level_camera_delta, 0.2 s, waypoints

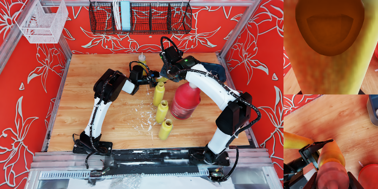R 151 662 528, -2 83 55, 92 24 -31, 43. L 146 776 582, 98 9 16, 12 39 -92, 49. Camera 871, 1 86 51, 100 -1 0

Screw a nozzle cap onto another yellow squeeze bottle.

R499497505498534516498 L498504500499499501496
